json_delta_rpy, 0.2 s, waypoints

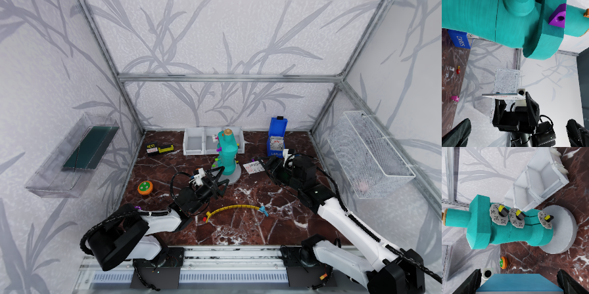R 304 -129 250, 72 58 -38, -7 -48 -87, 72. L 263 36 230, 68 -73 10, 9 22 97, 88. Camera -120 57 887, 63 -1 -77, 0 -100 1

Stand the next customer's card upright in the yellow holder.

{"right": {"position": {"x": -27.3, "y": 18.9, "z": 2.8}, "rotation": {"roll": 9.2, "pitch": 1.4, "yaw": -0.8}, "grip": 0.74}, "left": {"position": {"x": -0.1, "y": -0.2, "z": 0.2}}}
